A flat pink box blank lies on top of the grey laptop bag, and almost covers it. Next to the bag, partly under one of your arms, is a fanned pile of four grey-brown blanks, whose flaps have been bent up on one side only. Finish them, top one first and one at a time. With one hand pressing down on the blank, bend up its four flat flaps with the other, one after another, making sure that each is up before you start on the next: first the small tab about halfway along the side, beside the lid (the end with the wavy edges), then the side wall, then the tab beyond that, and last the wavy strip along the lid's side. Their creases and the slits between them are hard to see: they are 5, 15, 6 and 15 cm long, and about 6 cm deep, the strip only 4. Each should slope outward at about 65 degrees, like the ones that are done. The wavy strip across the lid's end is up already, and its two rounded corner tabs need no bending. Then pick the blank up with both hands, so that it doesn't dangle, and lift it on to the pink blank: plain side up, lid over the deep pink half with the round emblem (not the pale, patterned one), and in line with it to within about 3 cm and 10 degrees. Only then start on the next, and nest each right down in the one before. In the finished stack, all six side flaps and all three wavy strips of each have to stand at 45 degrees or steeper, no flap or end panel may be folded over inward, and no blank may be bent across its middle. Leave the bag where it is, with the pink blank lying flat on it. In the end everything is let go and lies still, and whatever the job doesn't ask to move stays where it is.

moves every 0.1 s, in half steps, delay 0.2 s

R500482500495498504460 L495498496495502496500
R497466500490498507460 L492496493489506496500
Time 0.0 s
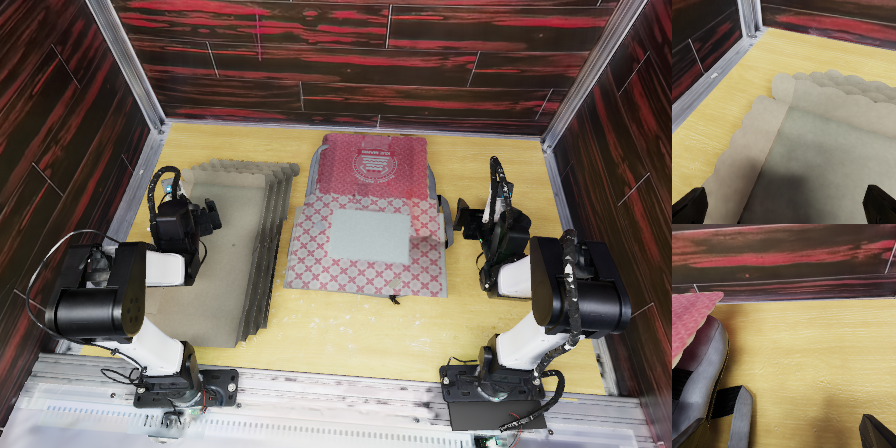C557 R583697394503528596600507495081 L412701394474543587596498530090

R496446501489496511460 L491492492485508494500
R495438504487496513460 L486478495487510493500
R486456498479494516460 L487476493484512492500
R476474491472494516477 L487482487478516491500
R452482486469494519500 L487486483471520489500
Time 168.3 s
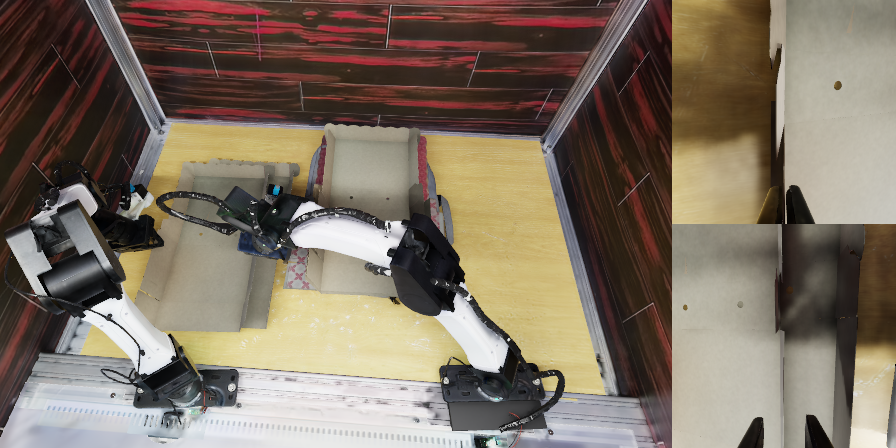C557 R457699366471589536594533494026 L398710373533592522594466499002

R480550523
R483538521
R483530521
R482528519
R482532519
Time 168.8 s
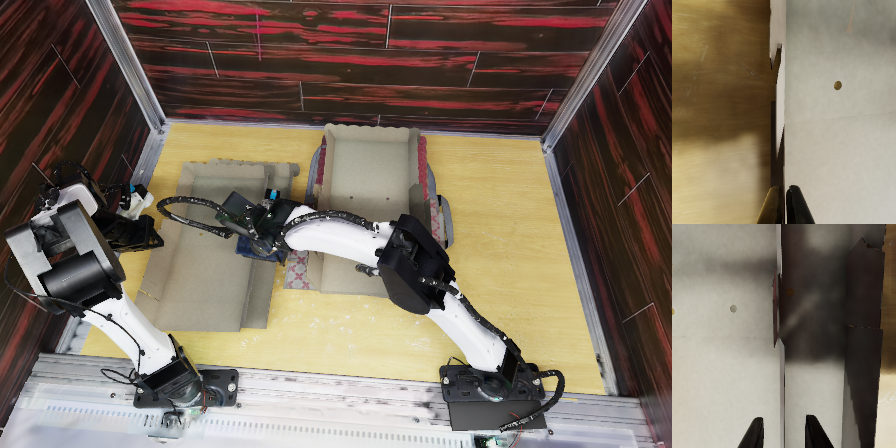C557 R455705368472589536594533494026 L398710373533592522594466499002

R485536519
R485538519
R485536519
R487530515
R490524513
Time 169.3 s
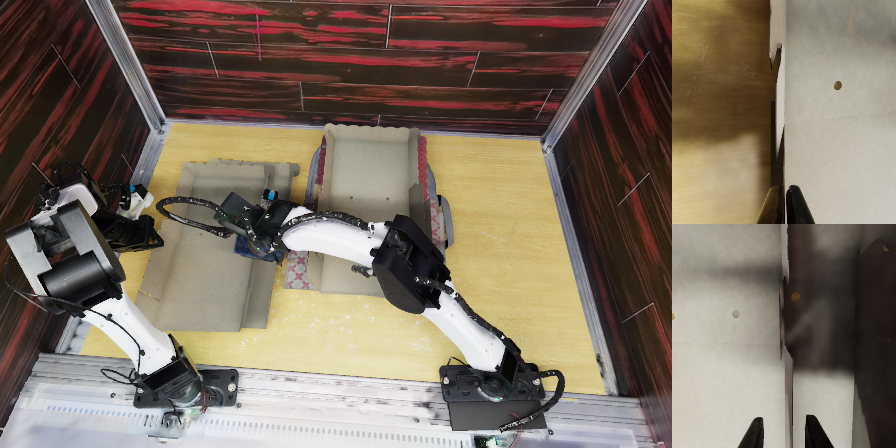C557 R453708369471589536594533494026 L398710373533592522594466499002

R491520512
R491520512
R491520512
R494520509
R496516505
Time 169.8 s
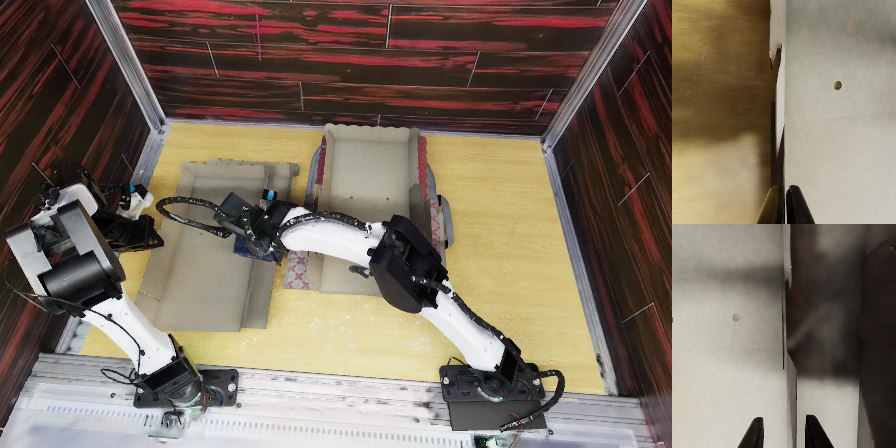C557 R452709370471588536594533494026 L398710373533592522594466499002

R497506500
R495500496
R495496496
R498498497
hold
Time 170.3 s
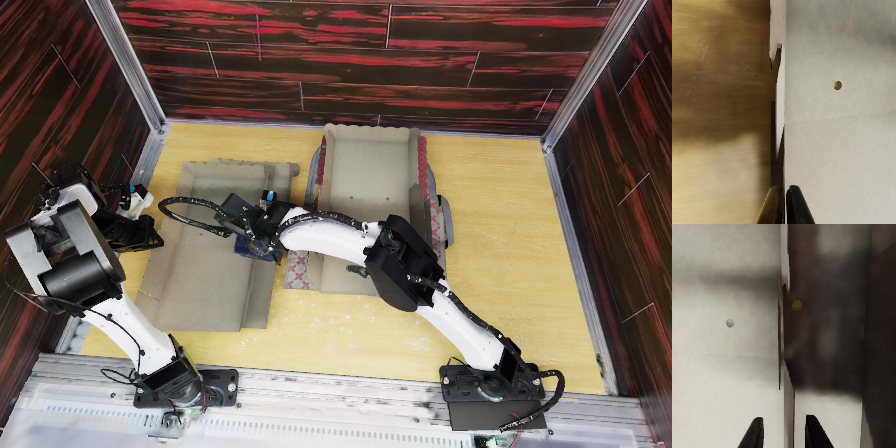C557 R452711371471589536594533494026 L398710373533592522594466499002

hold
hold
R503502500500500500474
R503502500500500500474
R504502499500500500489
hold
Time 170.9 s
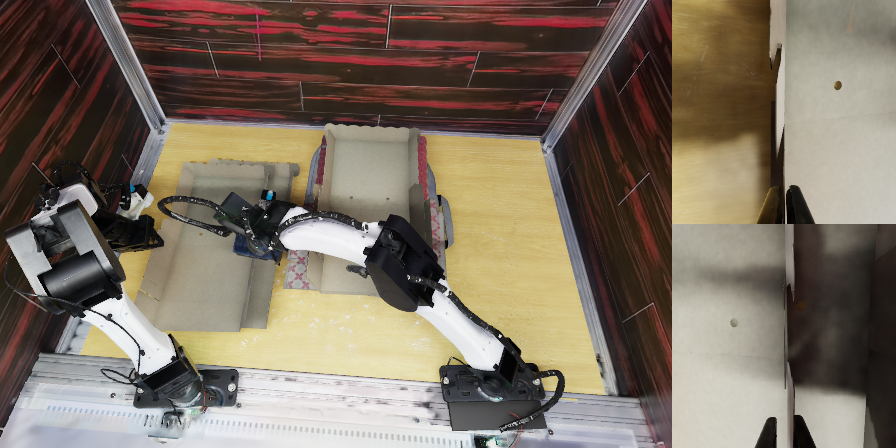C557 R452711371471589536594533494002 L398710373533592522594467499002

R503476500 L502478499
R503452500 L502456499
R520414503 L518420501
R536380505 L537392502
R556358505 L555372503
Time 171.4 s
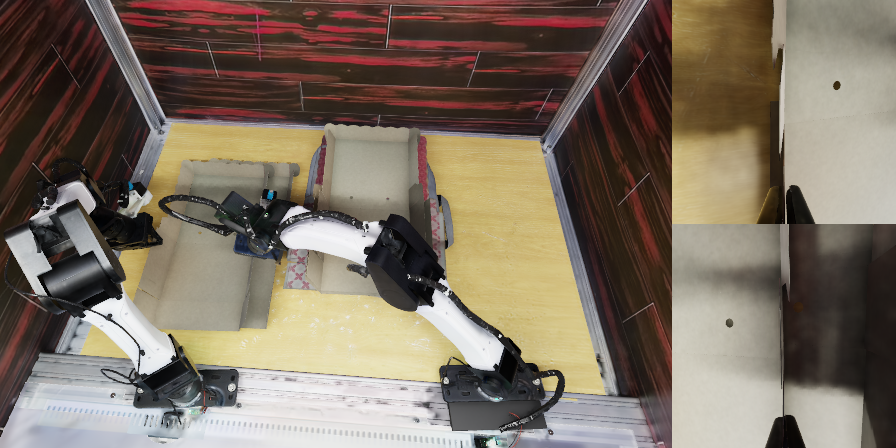C557 R453708372471589535594533494002 L398704374533592522594466499002

R565336503 L564360501
R547362499 L546400495
R530404493 L527444489
R516450488 L514480482
R510476487 L511492484
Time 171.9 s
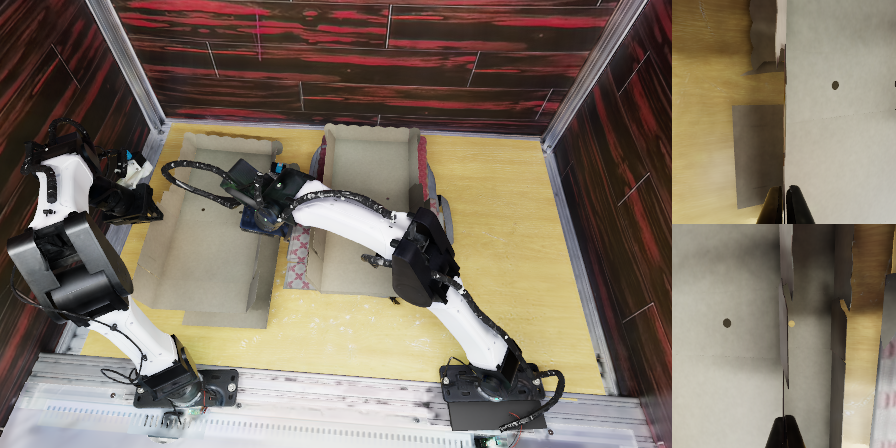C557 R460689375471588537594534494002 L405686377532592524594467498002

R508476491 L507492490
R508474494 L506492491
R506472495 L505492494
R503472498 L504492495
R502474499 L502494496
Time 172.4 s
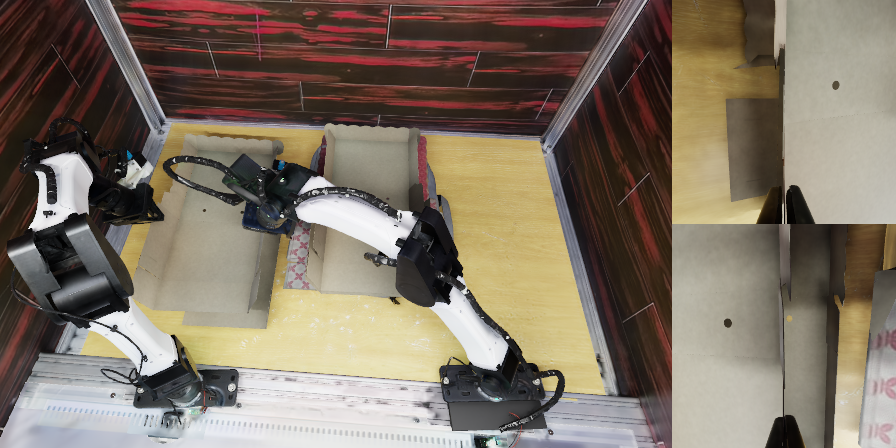C557 R461689373472590534595532494002 L406685375534592521594465500002

R500478500
R498488501
R498496501 L498506501
L498506501
L498504501
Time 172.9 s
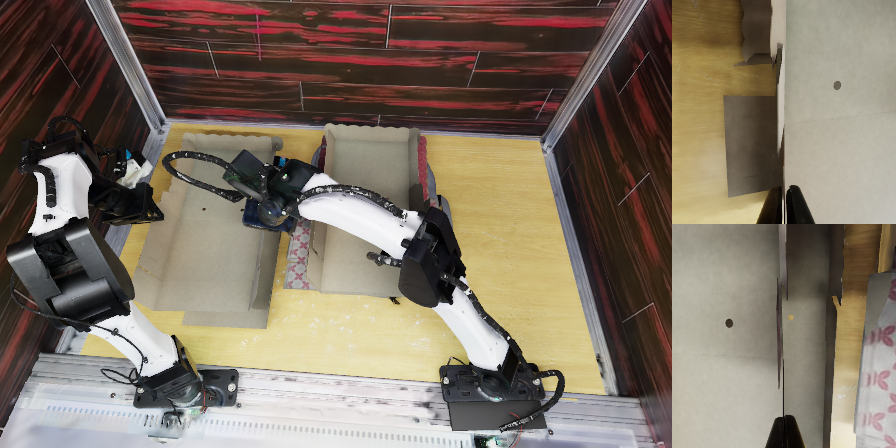C557 R462686373471589535594533494002 L407684374533592522594466500002

L498504501
L498504501
L498504501
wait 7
R521468504 L522468503
R543434507 L543432507
R567412512 L567408515
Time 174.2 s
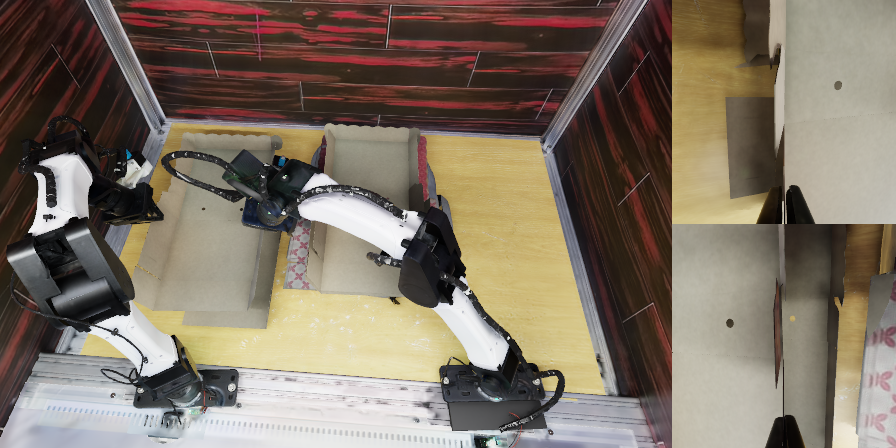C557 R462685373471589536594533494002 L408683375532592522594467499002

R579398510500498500499 L581402514500498497500
R586418510 L588422506
R585444506496494498499 L587438502498496497500
R570476502495492496499 L571454494495494496500
R568500503494490492499 L571464494494492499500
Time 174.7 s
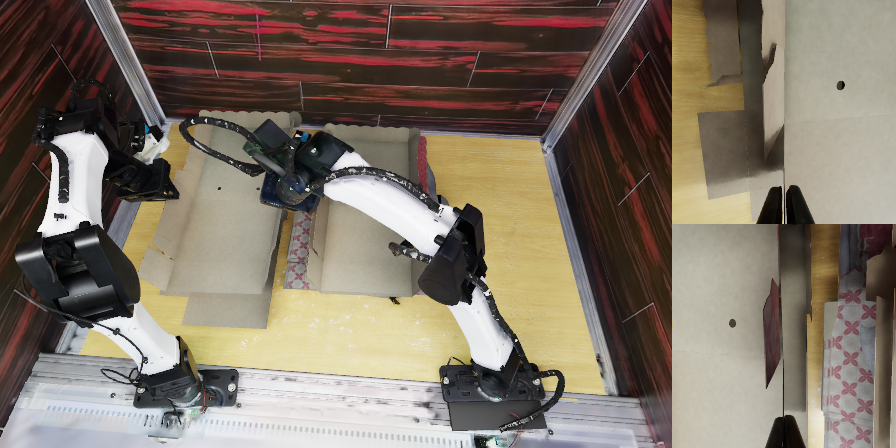C557 R476667377471587539593536490002 L422670380532592523595468494002

R570510507494490492499 L573468497496492501500
R570510509497490492499 L576472500498492501500
R573504513499490496499 L576476504501492502500
R572502518500490497499 L577480509501492502500
R574504521502490499499 L579482510502492503500
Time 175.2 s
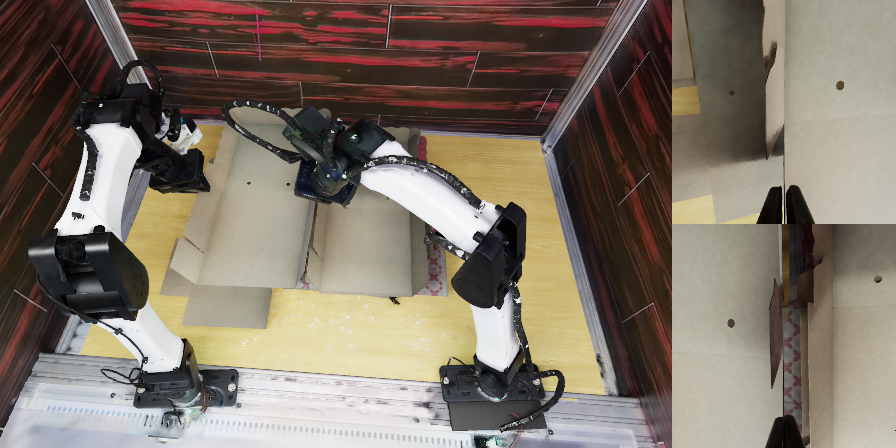C557 R494667377475590536594531488002 L440668381532593519595468495002

R577506524502492499499 L579484515502492503500
R577508524502492499499 L580488519502494503500
R576510527500494497499 L581494524502494503500
R578512526500494497499 L583496522502494503500
R578514526500494497499 L583496522502494503500
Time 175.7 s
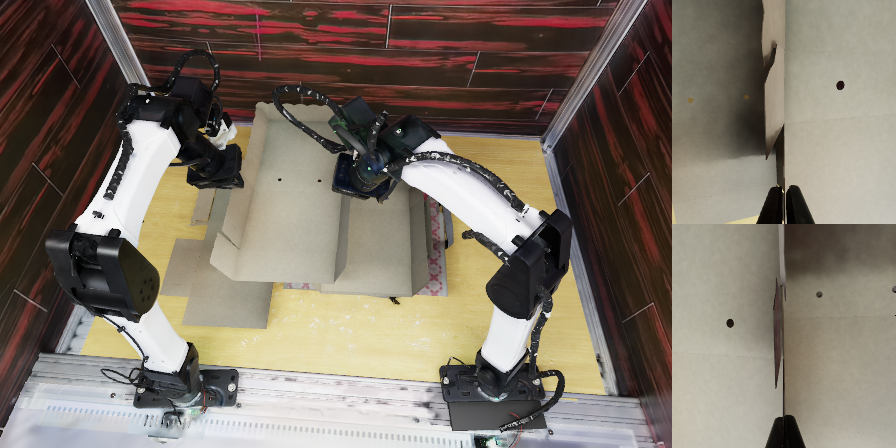C557 R509666380476590536595530489002 L456667383530593520595470495002

R578514523500494497499 L583494522501494502500
R578512523500494497499 L581492524
R577512524500494497499 L581494524501494502500
R573512523499494498499 L576494520501494502500
R548510516500492500499 L553494513500494503500
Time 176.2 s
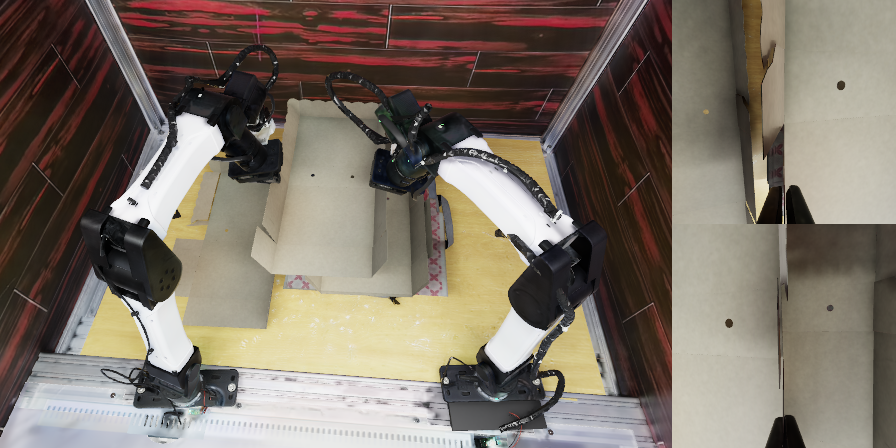C557 R527667383479591536596527488002 L474668387529594520596472494002

R537510512498492501499 L540496510500494503500
R531512511498492501499 L533494507500494503500
R531510511498492501499 L533496507500494503500
R529510508498494501499 L532498509498494501499
R520510507497494502499 L525498506498494501499
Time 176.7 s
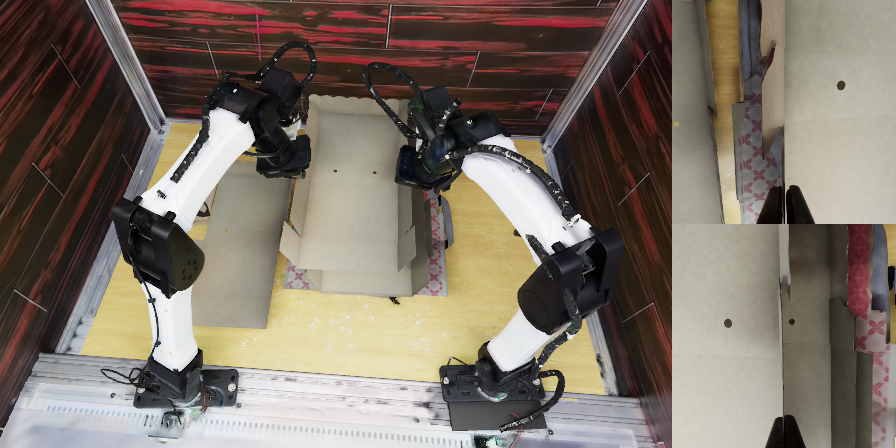C557 R538668386480591537596526489002 L486668390528594521596473494002

R516510505497494502499 L518498504
R512508506497492502499 L515498503498494501500
R514510505497494502499 L515498503
R514508505497494502499 L516498505
R512510503497494502499 L515498503
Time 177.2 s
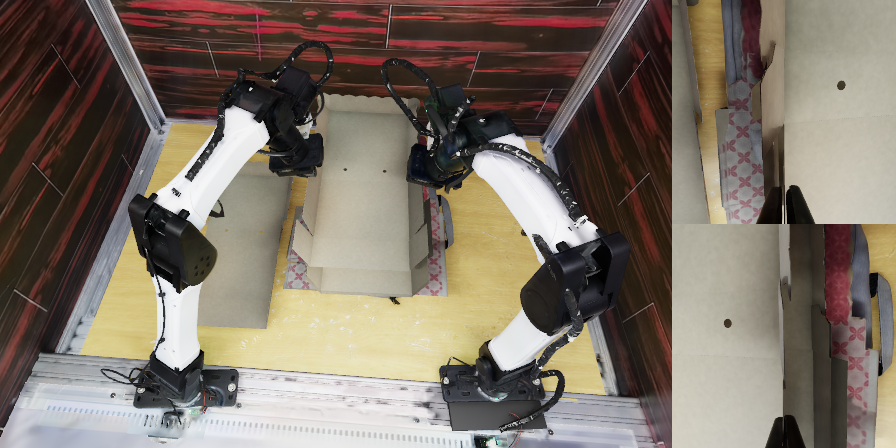C557 R542668387480591537596525489002 L489668391527594521596474494002

R507508502497494502499 L510498503
R503508500497494502499 L504498502
R498508501497494502499
R497508500495494504499
R497508500495494504499
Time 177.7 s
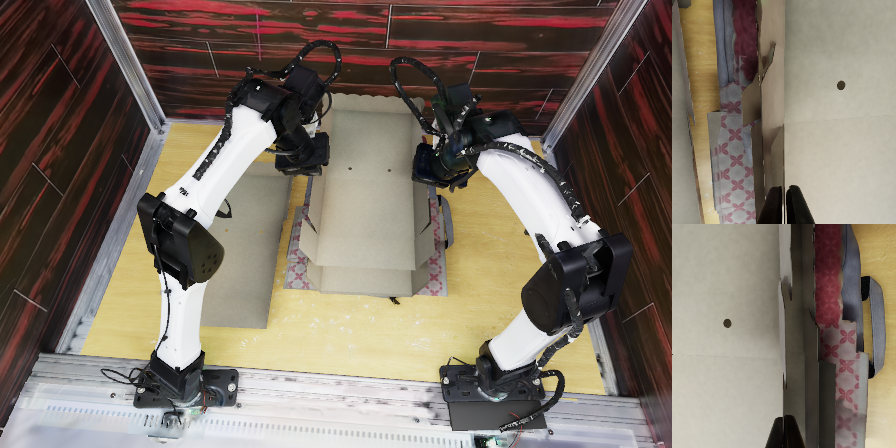C557 R544668387481591537596525489002 L491668391527594521596474494002

R497508500497494502499
R497508500497496502499
R497508500
R497508500
R497508500
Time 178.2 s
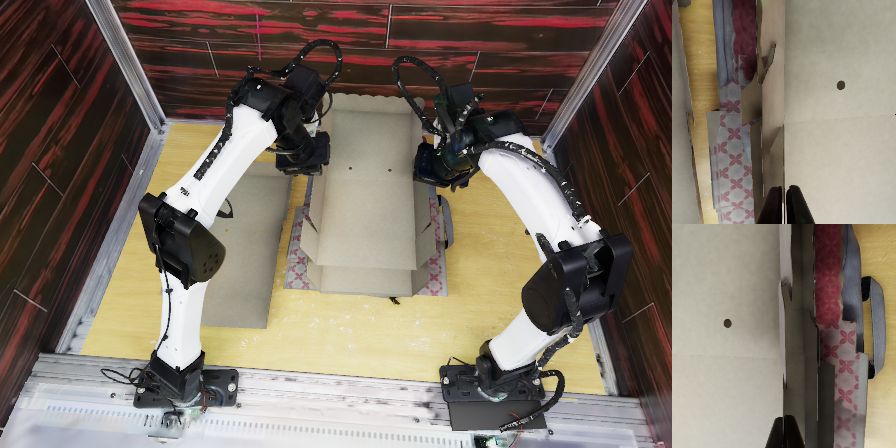C557 R544668387480591537596526490002 L492667391527594521596474495002

R497508500
R497506500
R498506501
R498504501
R498504501
hold
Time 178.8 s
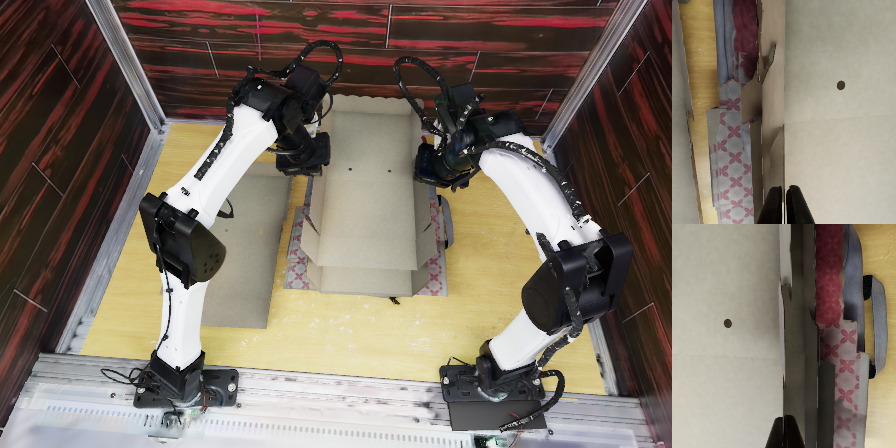C557 R545669387479591536596526490002 L492668391526594520596474495002

hold
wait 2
R500528500499500498499 L505522504501500512499
R499556498499500496499 L510546503503500523499
R496572498499500488499 L510566503502500529499
R493564498500500487499 L508568504505500529499
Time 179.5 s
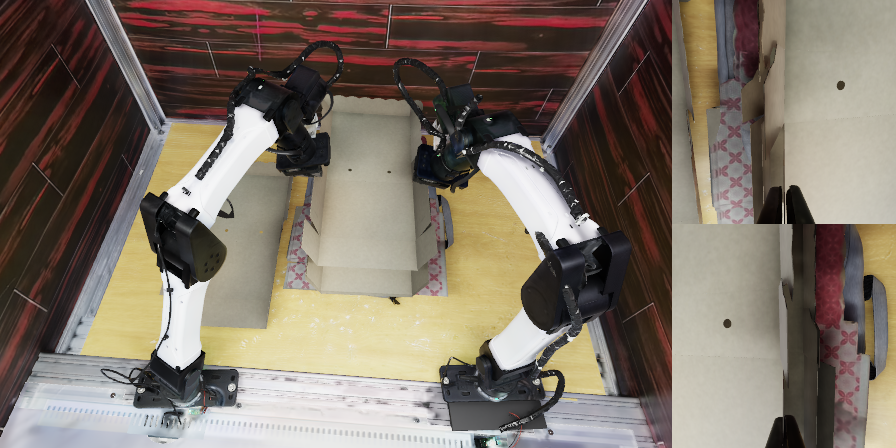C557 R545675387481592534597524490002 L493671390522596519598479496002

R491534502503502490499 L500550507507500522499
R494528505506502495499 L497540510508500514499
R495526504 L496536508508500507499
R494526499 L495534506505500504499
R496516498505500506499 L491518504507500492500
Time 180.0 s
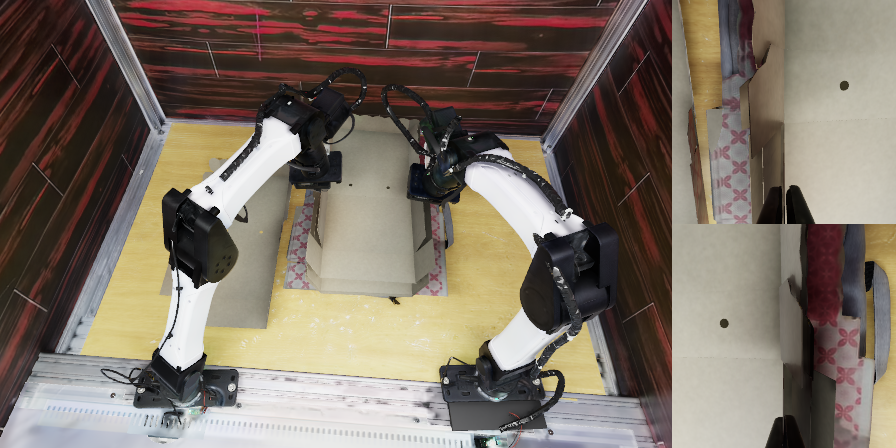C557 R544685386485593533598519490002 L495683389511598518599490495002

R498506501507500512499 L488500504509500486500
R500502500508500517499 L485492504509500478500
R500494500509500518499 L488482504507500477500
R500492497507500522499 L486482505508502474500
R503496498507500525499 L485486504507502472500
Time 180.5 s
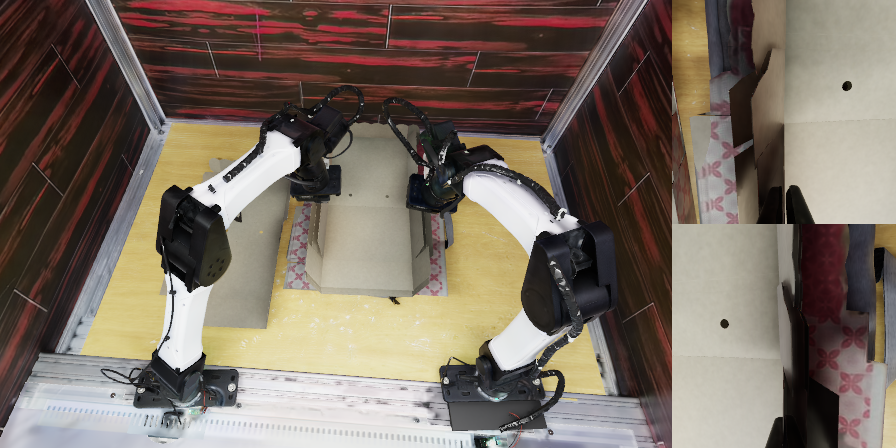C557 R545690385481592533597523490002 L494689389516597518599484496002

R500494497505500519499 L488484504506502478500
R498492497505498514499 L492482503505502486500
R496490498503498508499 L494482502505502494500
R499490498 L494482502506502495500
R496490498 L492482503508502497500
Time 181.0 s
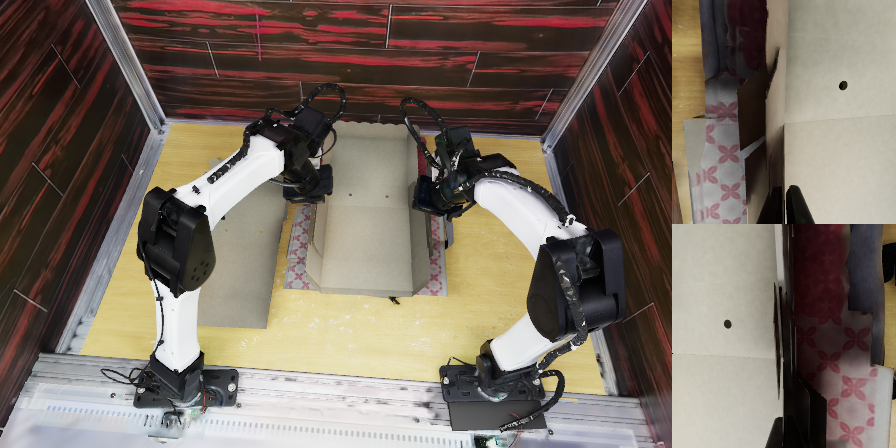C557 R546691385473590535594532489002 L492689389525595518597475497002

R496490498 L492482503508502497500
R496490498 L494482502508502497500
R496490498 L497482502506502498500
R499490498 L497486502
R500494497 L501492502
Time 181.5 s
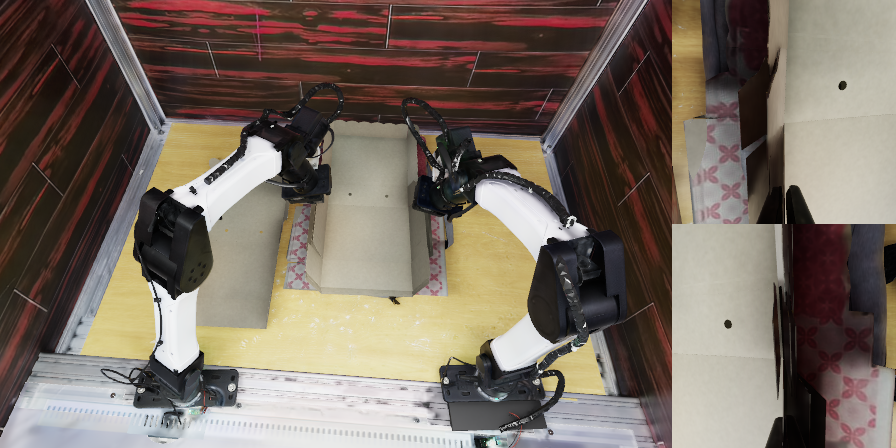C557 R545690386472589536594534490002 L492688389527594519596473497002

R499498496
R500502497
R499502496
R499502496
R500502497
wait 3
R500502497
hold
R500502497499500498514 L500500503500500500514
R500500497499500498510 L500500503500500500508
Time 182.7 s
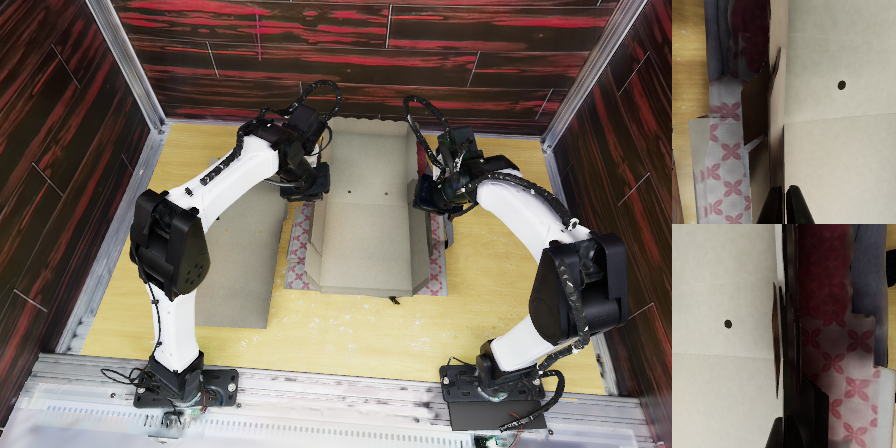C557 R545689386471588537593534490002 L492687389528594520596473496002

R500500497499502498507 L500500503500500500505
R502498503
R503496508 L498502497
R504496509503506498500 L498500497
R503496508 L498502497
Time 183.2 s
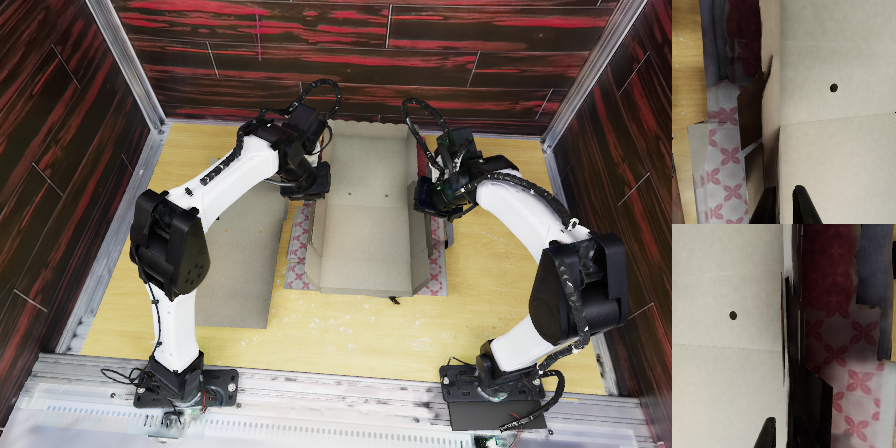C557 R545690384471589534594534492012 L492686390528594521596473494008

R510476500 L493482490
R516458491 L485462487
R526428478 L476432478
R533408467 L465410471
R528434471 L468428471
R520470477 L475456474
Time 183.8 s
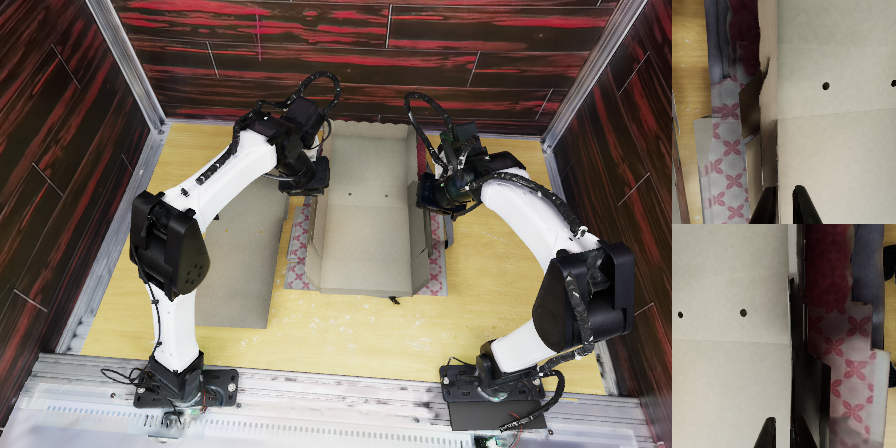C557 R547680383471588538593535491012 L491679389528593522596472494008

R511506481490496497500 L485490477494500502500
R507516490490498497500 L489506483492500503500
R506514495494498499500 L494506489
R504512499 L496504495
R503510500
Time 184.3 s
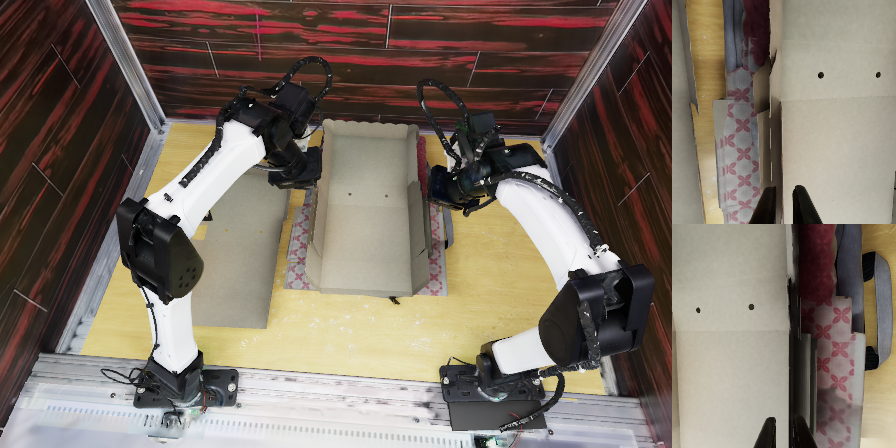C557 R549675380472588538594534491012 L488673386527594521596473495008

R500510500
R499510498
R499508498
R499504498 L501496502
R499504498 L501496502
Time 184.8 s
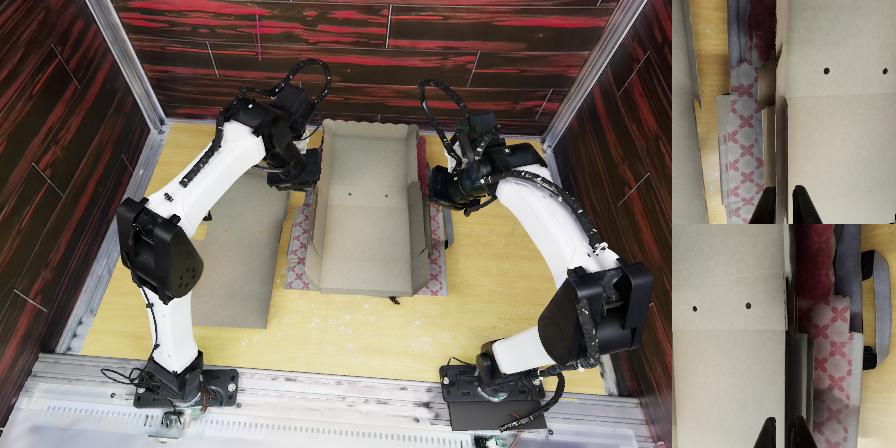C557 R549676380471588537594534491012 L487674386527594520596474496008

R500504500 L502496503
R500504500 L502498503
L502498503
hold
hold
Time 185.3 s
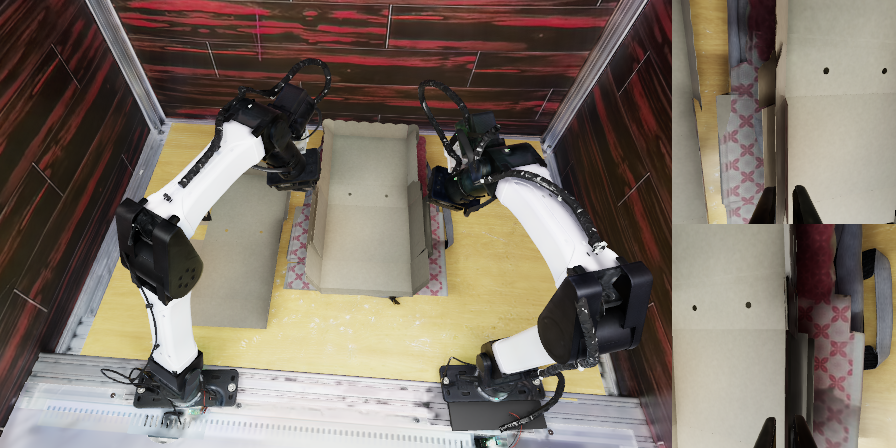C557 R549676380471589536594534491012 L487673386527594520596473496008

hold
hold
R470500503500500500488 L477506500500500500540
R441500505500500503488 L453512498500500500540
R417498510 L432516497501500502540
R409490519504504505500 L426514499503502500540
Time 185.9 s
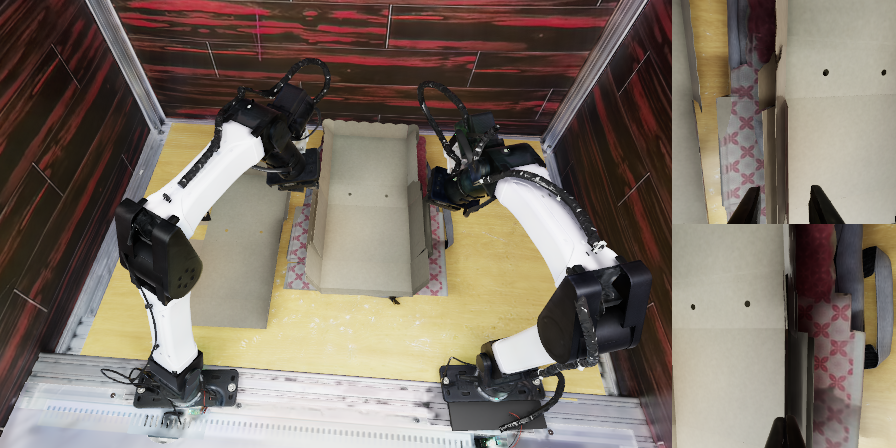C557 R544678379470590533594534492000 L483675386526594520597474497052

R412480527508508504500 L433514498504504499533
R413474531509510506500 L436516499503506498514
R413474531509510506500 L438518497503506498500
R413476531509510506500 L437520500503506498500
R412478530509510506500 L437520500502506499500
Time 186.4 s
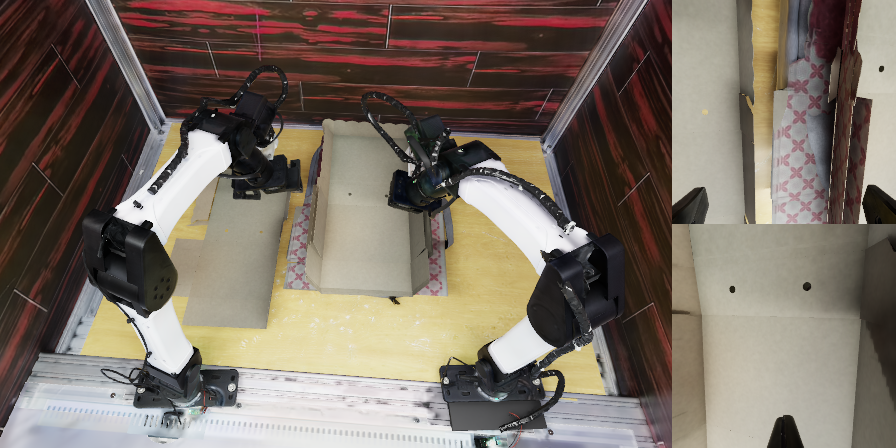C557 R527679379468590531593535494000 L468677385525594522597475498089

R411478528509510506500 L438522502502508499500
R411478528509510506500 L437524500502508499500
R411478528508510507500 L437526500502508499500
R411478528508510507500 L440526501502508499500
R409478526508510507500 L441526502503508498500
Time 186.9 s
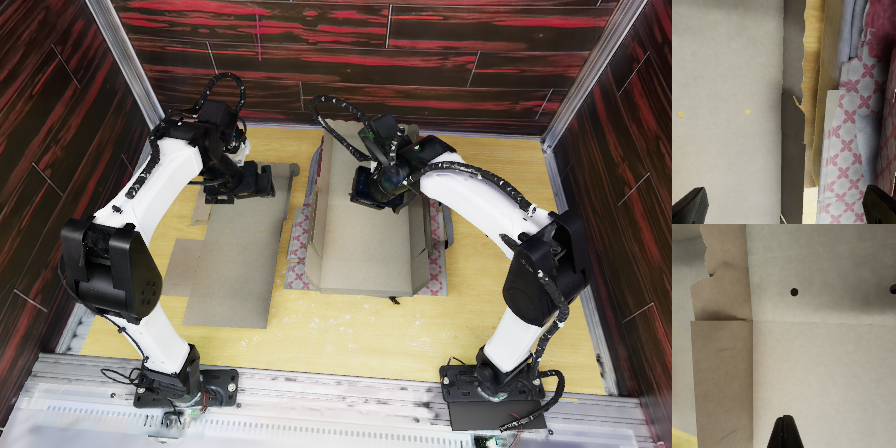C557 R509679382466589531593537494000 L453682385524594522597475498089

R410480524508510507500 L444526503503508498500
R409482522508510507500 L442528504502508496500
R410484521506510505500 L442528507502508496500
R413486521506508505500 L445530507502508496500
R417494516505508504500 L442538507500508497500
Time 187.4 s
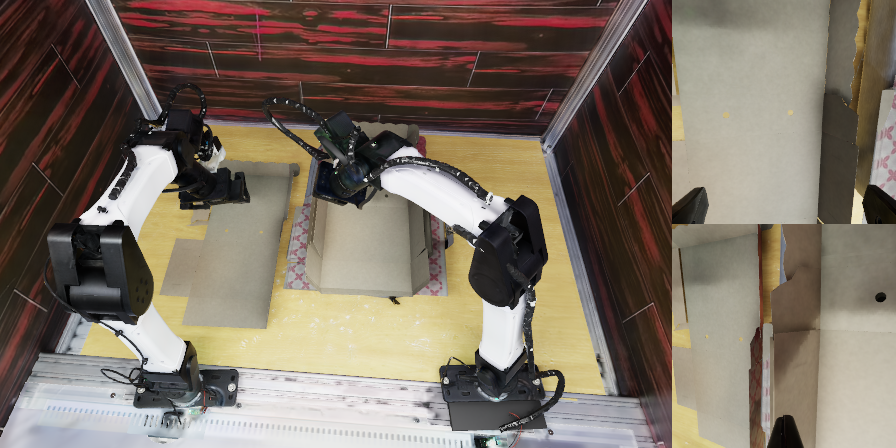C557 R490678385463587532591541493000 L438687386524594524597475498089

R417502510504508502500 L439546506499508498500
R428504507504508502500 L445548507498508497500
R430516503503508500500 L443554508495508496500
R433526498503508500500 L443558508495508496500
R437526500503508500500 L448554507495508496500
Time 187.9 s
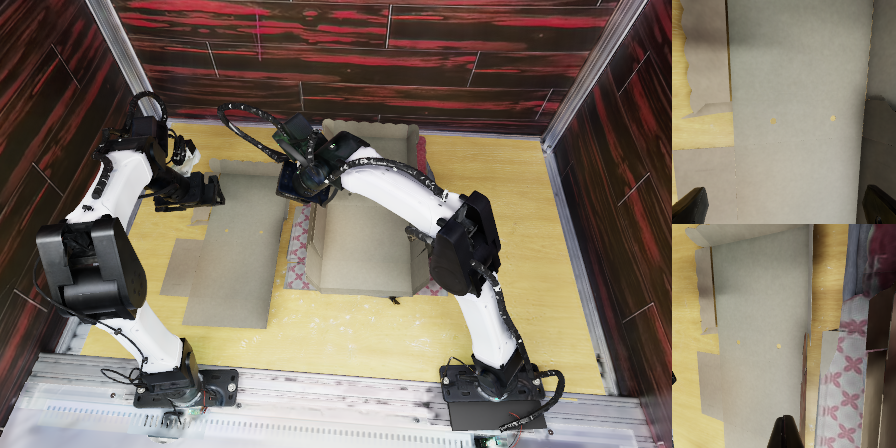C557 R471681386461586533590544493000 L423692388523594526597477497089

R441538495504508502500 L445554507496508495500
R444540495507508502500 L446554506495508494500
R446540496507508502500 L449552506495506494500
R460530500507508502500 L469542506495506494500
R465530504507506502500 L490526507498506494500
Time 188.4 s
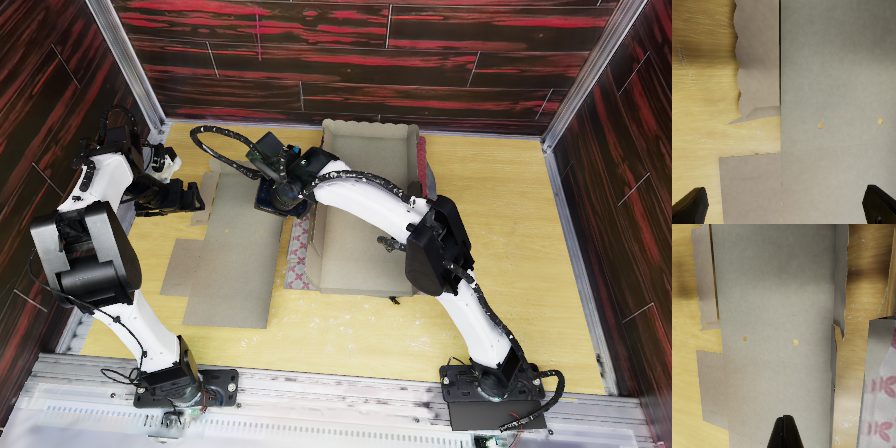C557 R461691382461587531590543493000 L409699388523594525597477497089

R470520507508508504500 L504514509501506494500
R469518506508506504500 L509510508500506493500
R471522502507506502500 L509512506498504494500
R476524501506506501500 L508512504497502492500
R480520503506506501500 L508512504497502492500
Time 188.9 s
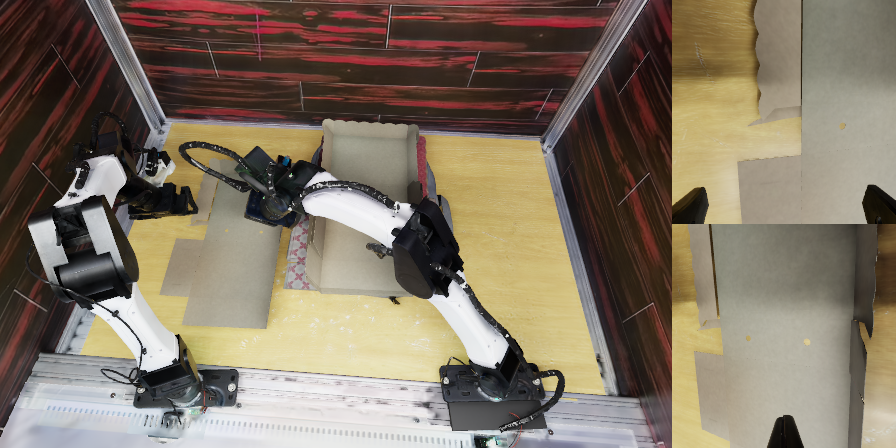C557 R456696381461586532590544492000 L408700389523594526597477494089

R482516503506506501500 L508512504495502494500
R482514503506506501500 L504508502
R482516503506504501500 L503504500
R482516503506504501500 L503500498
R486510505506504501500 L502500496
